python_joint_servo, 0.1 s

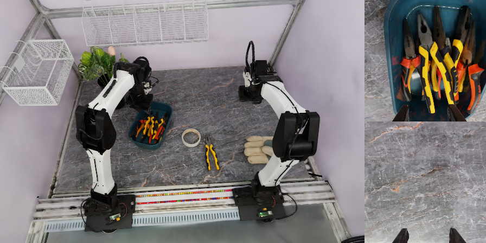R joints -1 96 77 -42 -1 -1, 418 -311 138, 48 0 -88, 0 -100 0, 40. L joints -21 117 111 -83 2 -5, 366 160 140, 0 -4 -100, -27 -96 4, 36. Camera -178 8 898, 53 -2 -85, -6 -100 -1
right.servo_j([-0.019, 1.677, 1.343, -0.735, -0.014, -0.023])
right.gripper.move(0.040)
left.servo_j([-0.369, 2.038, 1.935, -1.442, 0.037, -0.088])
left.gripper.move(0.036)

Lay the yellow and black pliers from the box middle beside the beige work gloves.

left.servo_j([-0.386, 2.097, 1.812, -1.365, -0.003, -0.108])
